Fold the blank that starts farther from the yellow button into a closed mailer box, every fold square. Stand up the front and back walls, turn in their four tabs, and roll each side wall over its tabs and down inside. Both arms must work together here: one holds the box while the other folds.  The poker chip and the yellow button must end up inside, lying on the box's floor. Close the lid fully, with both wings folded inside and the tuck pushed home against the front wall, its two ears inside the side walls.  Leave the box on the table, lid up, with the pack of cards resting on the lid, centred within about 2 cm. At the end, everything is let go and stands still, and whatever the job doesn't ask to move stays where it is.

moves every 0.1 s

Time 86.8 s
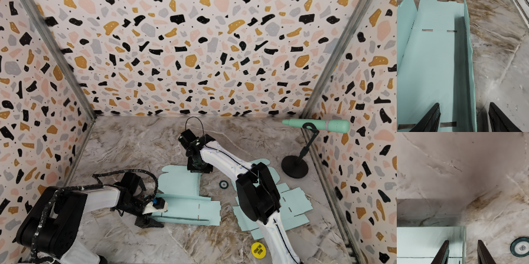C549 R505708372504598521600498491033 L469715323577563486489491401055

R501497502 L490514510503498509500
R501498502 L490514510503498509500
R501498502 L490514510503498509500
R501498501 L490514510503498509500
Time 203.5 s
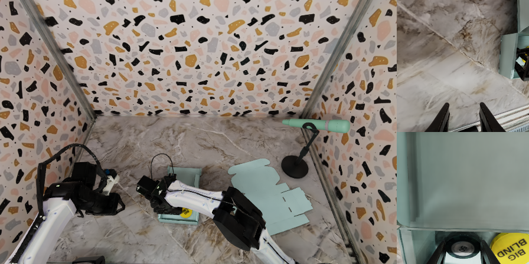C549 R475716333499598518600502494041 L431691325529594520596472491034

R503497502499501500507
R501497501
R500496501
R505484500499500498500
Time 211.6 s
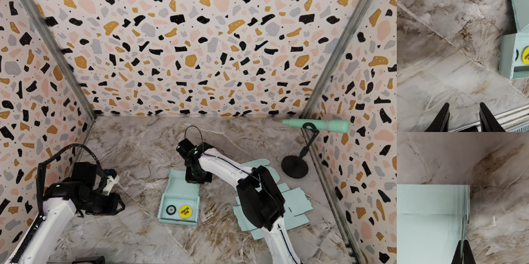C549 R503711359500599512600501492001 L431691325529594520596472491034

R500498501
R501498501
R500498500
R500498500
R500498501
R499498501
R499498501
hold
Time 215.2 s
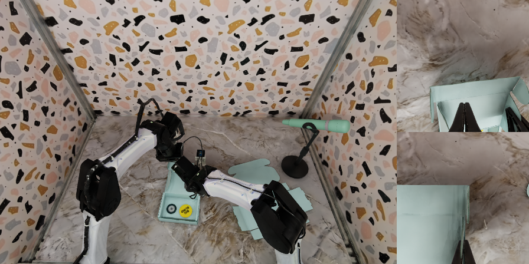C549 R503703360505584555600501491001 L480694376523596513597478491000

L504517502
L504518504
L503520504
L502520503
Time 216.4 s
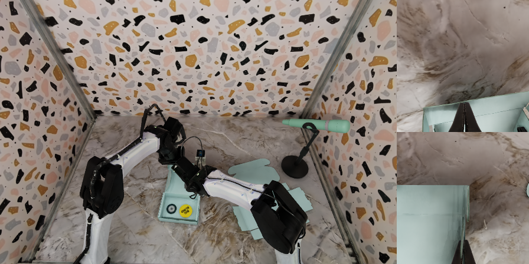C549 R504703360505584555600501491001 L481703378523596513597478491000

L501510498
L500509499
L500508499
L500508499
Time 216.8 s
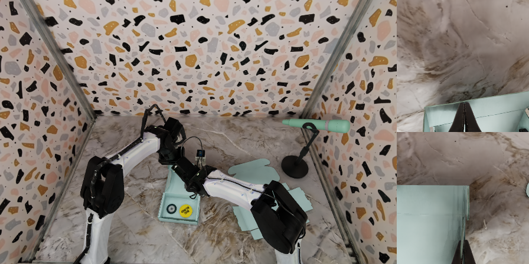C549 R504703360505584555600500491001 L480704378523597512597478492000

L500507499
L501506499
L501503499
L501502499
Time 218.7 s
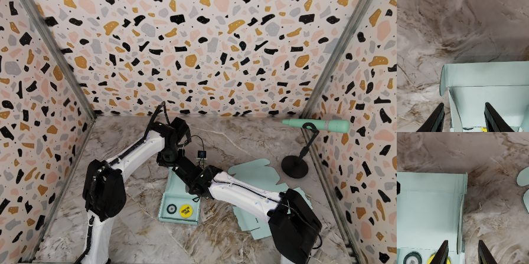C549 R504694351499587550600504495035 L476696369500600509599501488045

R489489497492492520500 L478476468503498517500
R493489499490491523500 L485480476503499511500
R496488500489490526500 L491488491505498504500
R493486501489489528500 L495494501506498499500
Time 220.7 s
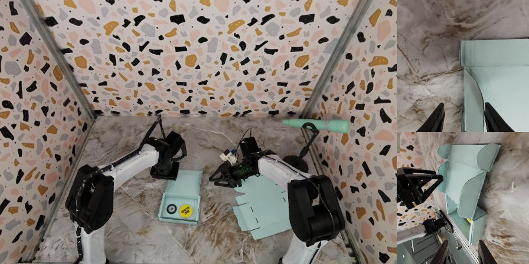C549 R516693351417556495556582494035 L469704361497599512599504489045

R497492509500498510500 L500503498
R497493508499499509500 L500502499
R496493507500498508500 L500502499
R495490506501498508500 L500502499
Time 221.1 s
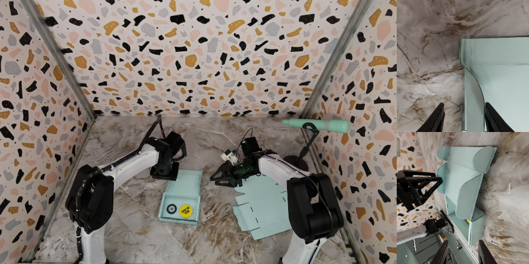C549 R517694352417555495556583492035 L469704361497599512599505489045

R494489506501498508500 L500502500
R494489506501498508500 L500502500
R494489506501498508500 L500502500
R495491505501498507500 L500502500
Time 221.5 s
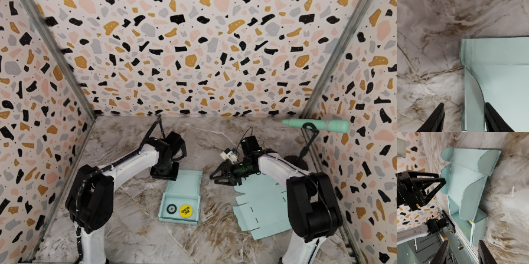C549 R516693353415553495553584493035 L469704361497599512599505489045

R496493502500498506500 L501502500
R497496501500499504500 L501502500
R498497500
hold
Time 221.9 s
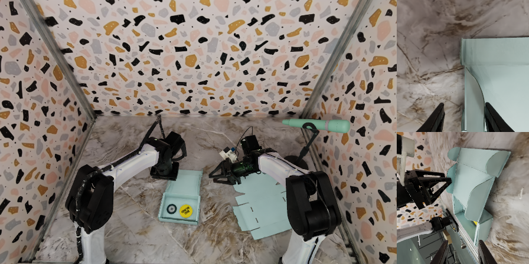C549 R515691353413549494550587494035 L469704361497599512599504489045

hold
hold
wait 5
L499504496495501501500
L498506492490500501500
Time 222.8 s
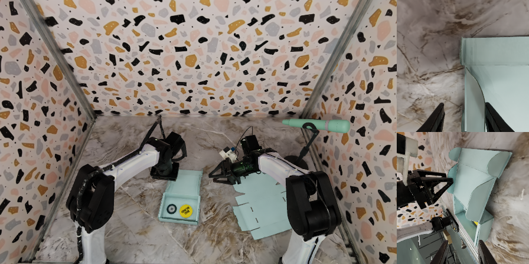C549 R515691354413549494549587494035 L469705361496599511599505489045

L499504493491501501500
L499502496489500501500
L498501498488500500500
L498500500490500500500
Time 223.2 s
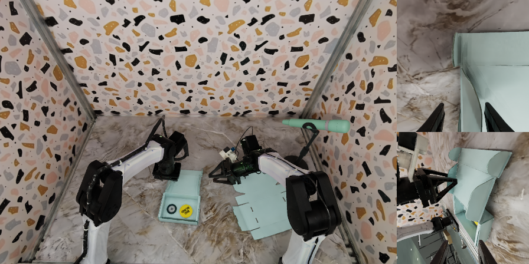C549 R515691354413549494549587494035 L471707361495600500599505489045

L496501499493500500500
L496499500496500500500
L498498504
L498498507
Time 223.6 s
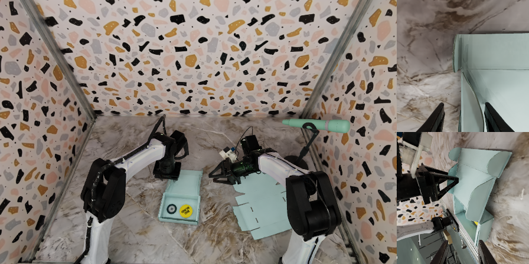C549 R515691354413549494549587494035 L470708361494600497599505489045

L497498505
L497498502
L497497501
L497497501
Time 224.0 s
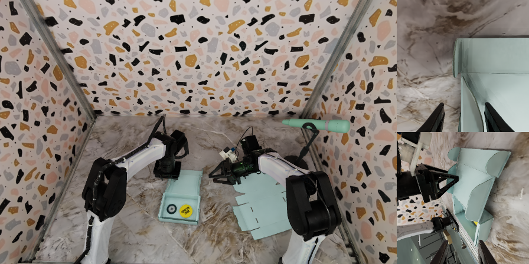C549 R515691354413549494550587494035 L470709362494600497599505490045

L497497501
L497498501
L498499500
hold
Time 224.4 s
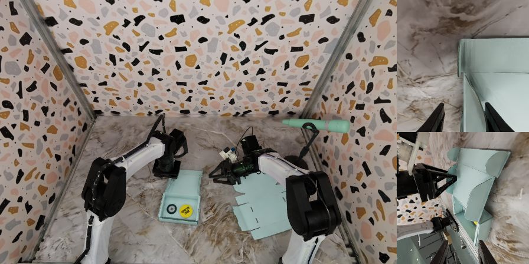C549 R515691354413549494550587494035 L470708362494600496599505489045

hold
hold
hold
hold
R500499500500500500465 L499500496496500500460
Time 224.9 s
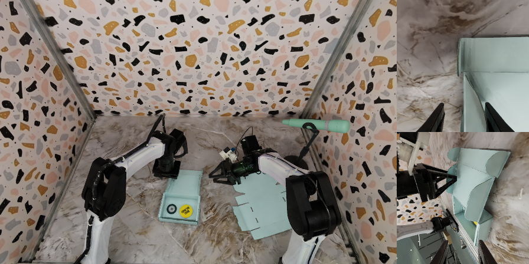C549 R515691354413549494550587494025 L470708362494600496599505489035

R500500500500500500465 L498501492492500501460
R500500500500500500485 L499503496493500501475
L498504500495499500500
L498503501
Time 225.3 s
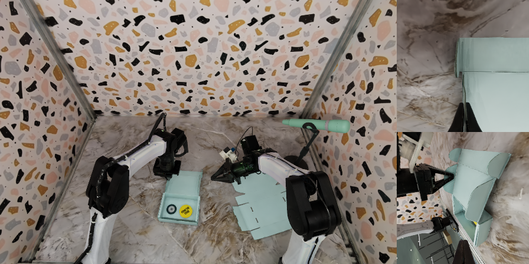C549 R515691354413549494550587494000 L470708362494599491599505488001

L498502500
L501500508508499500500
L503497516517499499500
L503492514523499499500
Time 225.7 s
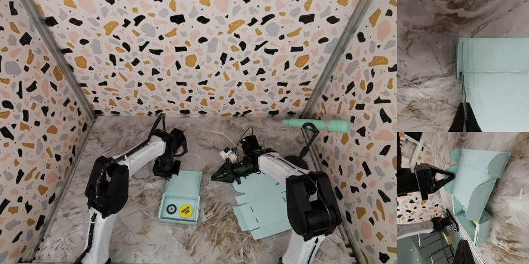C549 R515691354413549494550587494000 L470709362496600493599503489001

L502486512529498499500
L501482512532498500500
L501480512533498500500
L501480511532498500500
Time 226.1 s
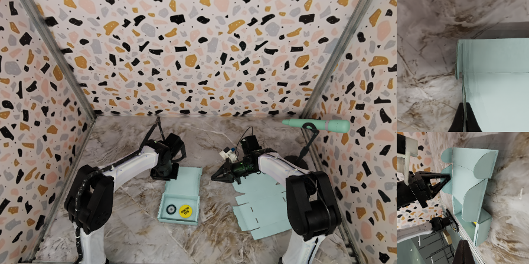C549 R515691354413549494550587494000 L469706361498599517599503490001

L501479510532497499500
L501478508532497499500
L501478507533497499500
L500478505532496499500
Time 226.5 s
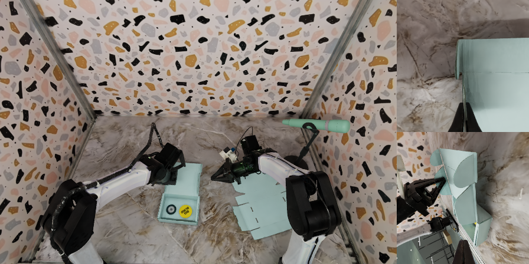C549 R515691354413549494550587494000 L469701360500591542599504491001

L500477504532496498500
L500477503532496498500
L500477501533496497500
L500477500533496497500
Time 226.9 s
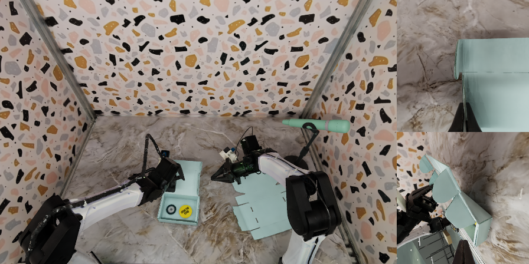C549 R515691354413549494550587494000 L469698358501577564600505492001

L500477499533496496500
L500477498532496495500
L500476497532496495500
L500475496532497494500
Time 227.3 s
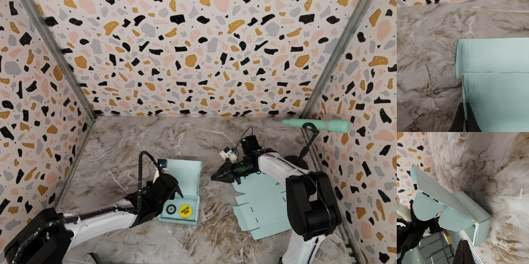C549 R515691354413549494550587494000 L469695356502557582600505495001

L500475494533497493500
L500473492533497492500
L500472490534497491500
L500471492530497491500
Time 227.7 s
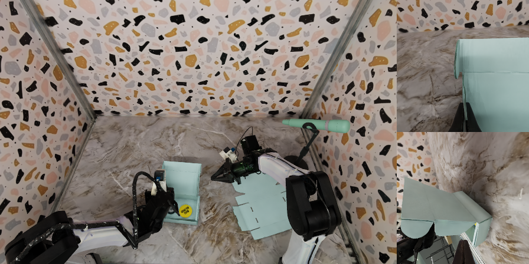C549 R515691354413549494550587494000 L469693352503533594600504496001

L499471494527497490500
L499470494524498490500
L498469492523498489500
L498476492517498491500
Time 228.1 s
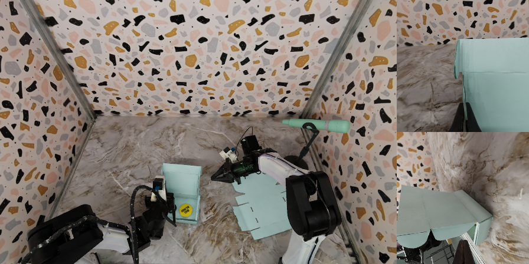C549 R515691354413549494550587494000 L469692350504518598600503496001

L497482493512498493500
L497487494508499494500
L496492494506499496500
L496495493504500496500
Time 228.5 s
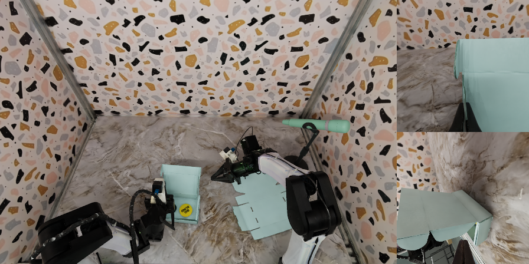C549 R515691354413549494550587494000 L468692350503514599600503496001

L497496493504500497500
L497499493502500499500
L497501493
L497503493501501500500
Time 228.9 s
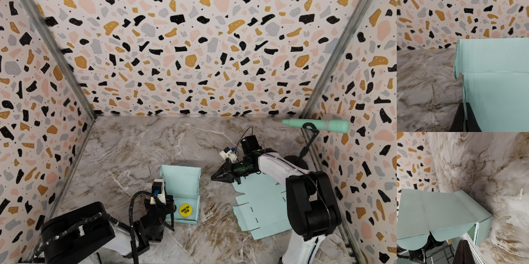C549 R515691354413549494550587494000 L468692349503513599600502496001

L497502493
L498502493
L498502493
L498503493
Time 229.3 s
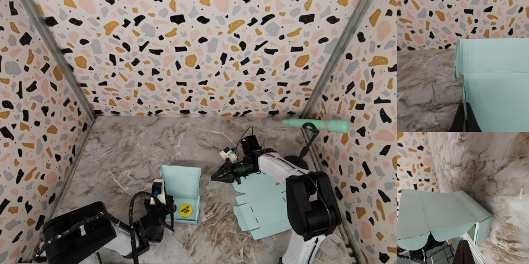C549 R515691354413549494550587494000 L468692349503512599600502496001

L498502494
L498502495
L498502497
L499502498
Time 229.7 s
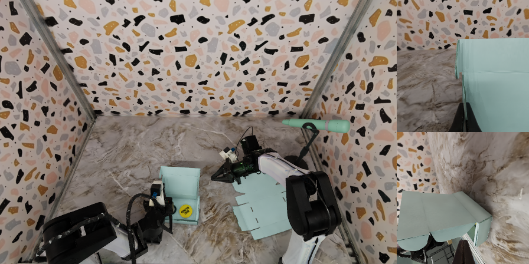C549 R515691354413549494550587494000 L468692348504512599600501496001

L499502499
L499502499
L499502499
L499502499
L499502500
R488500509502500504500 L499502500499500501540
R476500518504501507500 L499502500499500501540
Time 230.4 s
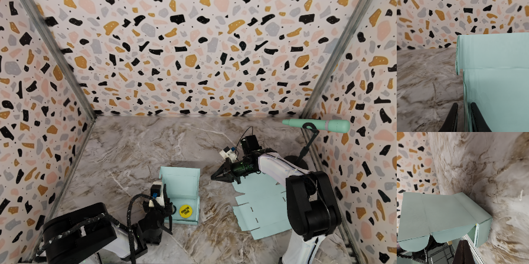C549 R515691355413549495549587495000 L467694347504514599600504495027

R477500518503501507500 L501499501500500500540
R468507515501499509500 L498493491502496498521
R463513513498498509500 L493493479502492498513
R465513511498497509500 L489493477502491498500
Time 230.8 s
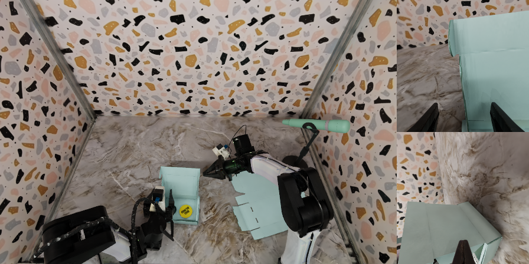C549 R506693359410544496545590497000 L467696343503516599599509495059

R471512502497497507500 L486498475499491498500
R477508496497497505500 L486506475496492499500
R485503492498497504500 L487513470493494500500
R490504488497497503500 L488518468491495501500
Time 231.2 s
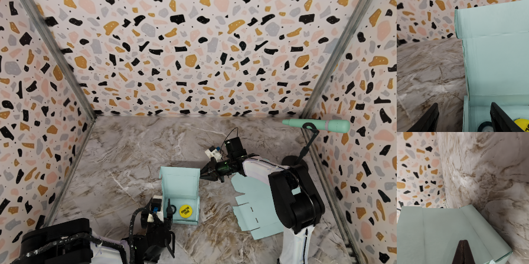C549 R500695358409542493542591497000 L466698333502522598599511496059

R495504491497498502500 L495513466489496496500
R497501495498499502500 L503504464488496490500
R497498498 L505497469490496488500
R496497499500498503500 L508499475492495488500
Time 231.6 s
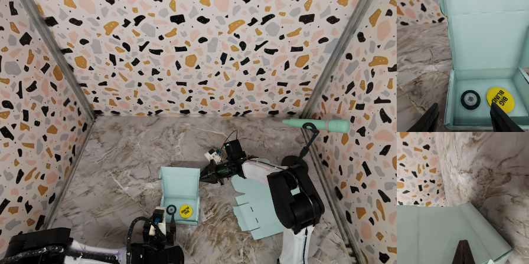C549 R500697356410542493542590494000 L471700323507533594600504491059

R496497499500498503500 L513503480493496489500
R496497499501498503500 L525504482494498488500
R497497499 L523502487496499489500
R497497497 L524509491497499491500
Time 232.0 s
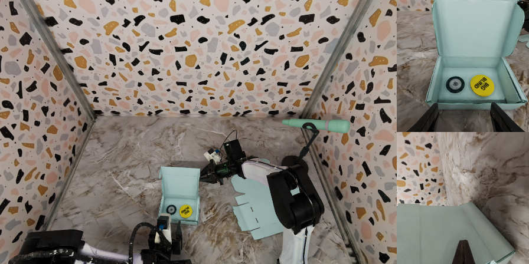C549 R499696356409540492541591496000 L478702316510539592599495491059

R498496494500500501500 L526516493498499493500
R499496492 L531520493498499494500
R499493486 L533517499499501494500
R499489484 L529511506499502495500
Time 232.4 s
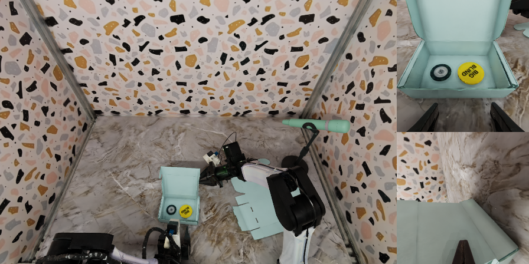C549 R498696352409540490540591494000 L485710313511542590599496490059

R499489486 L523506508500502496500
R499491488 L514501510501500497500
R500494490 L507498510501498497500
R500497489 L502497510501497497500
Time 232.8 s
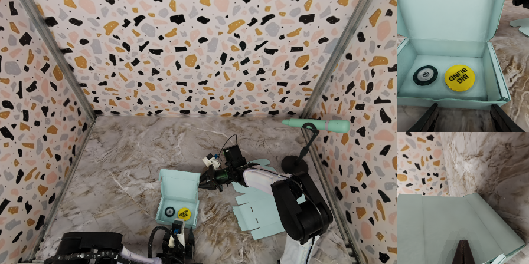C549 R498693347408538490539592495000 L488712315513542590599495488059

R500497491502502499500 L499497510501497498500
R500498496502503499500 L499497508501497498500
R501499497502503498500 L499497507501497499500
R502500498502502498500 L499497505
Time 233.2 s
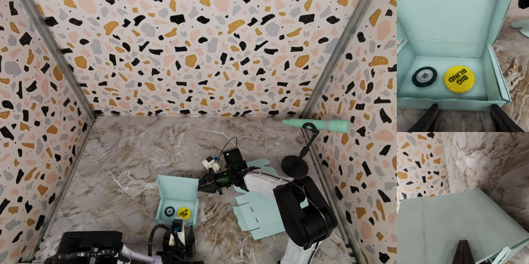C549 R497693344408538490539592494000 L488712315512542590599494489059

R502501496502501498500 L499497505
R502501495 L499497505
R502502497 L499497505
R501501499502502498500 L500497504
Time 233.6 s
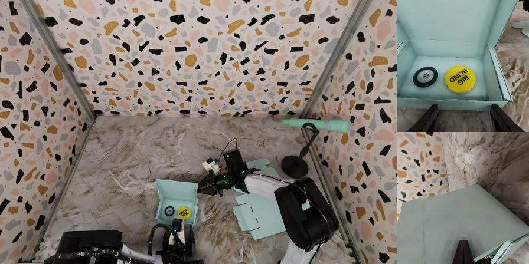C549 R497693342408538489539592494000 L487712316511542590599495490059

R501500502502502498500 L501497503
R501500502502502498500 L501498502
R501501502502502498500
R501501502502502498500
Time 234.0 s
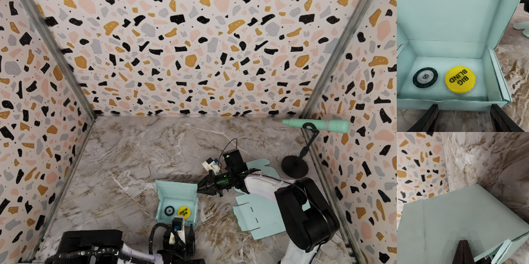C549 R497693342408539490539592495000 L488712317511542590599494491059

R501501502
R501501502
R501501502
hold
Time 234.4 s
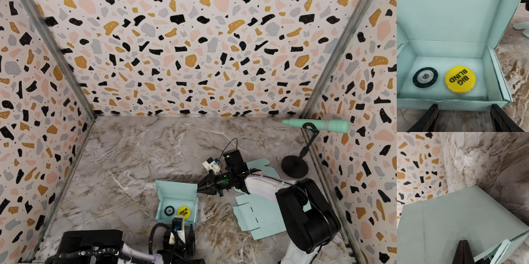C549 R498693343409540491540591495000 L488712317511542590599494491059

hold
hold
R499502498500502498500
R499504496501505495500
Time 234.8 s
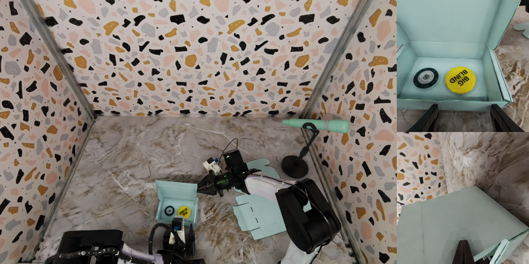C549 R498694342409541492542591495000 L488711317510542590599494491059

R499509487501506491500
R499512481501506488500
R499516480501506486500
R500520482501507485500
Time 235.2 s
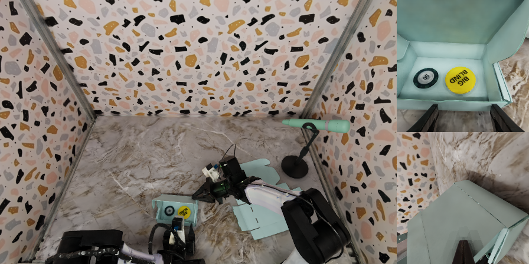C549 R496696335414551497551586495000 L488711317510542590599494491059

R501525486501507484500
R503528489501507484500
R503527492501505486500
R504525492501504489500
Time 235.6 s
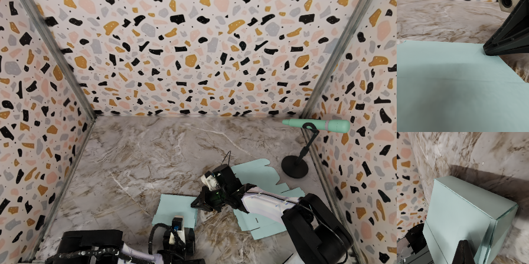C549 R496703330421562500562578495000 L488711317511542590599494491059

R505521494500503493500
R506519494500502495500
R506514496500501497500 L489500489499498501500
R505511498499501498500 L478500479498496503500
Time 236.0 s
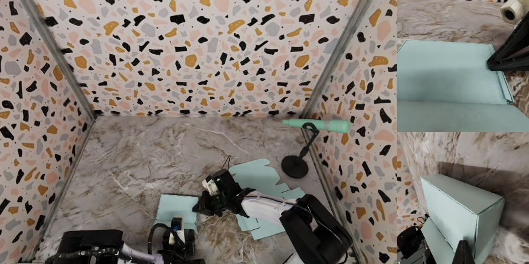C549 R497707328424565502565576494000 L487711316509542590600493493059

R505512497498501497500 L473500475498495504500
R505511497498501497500 L481495467494500504500
R505511497497501496500 L489491463489504504500
R505511497497501496500 L493491471490505504500
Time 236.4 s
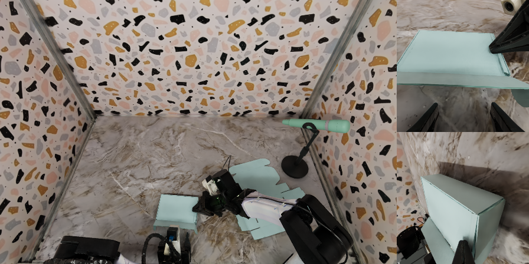C549 R497707328423564502564577495000 L485710307511545588599494491059

R505511497497501496500 L493487476484505502500
R505511497497501496500 L490486480479505503500
R505511497497501496500 L490482483474506503500
R505511497497501496500 L492480486472507502500
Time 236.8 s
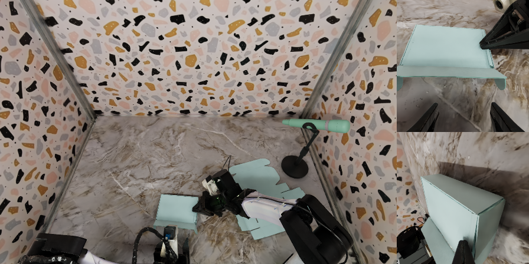C549 R497707328423564502564577495000 L485703302517559579599487489059

R505510497497500497500 L495485495473509503500
R505510496497500497500 L498492500475511503500
R504510496497500497500 L501498500478512503500
R504510496497500497500 L501500498484510502500
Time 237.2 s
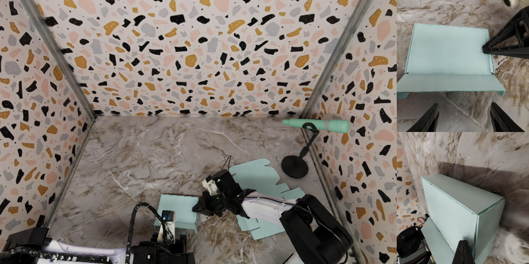C549 R497707328423564502564577495000 L483698306518573566598486489059

R504510496497500497500 L503499496489508500500
R504510496497500497500 L502497496493505498500
R504510497497500497500 L502495498495502497500
R504510497497500497500 L501494500496501496500
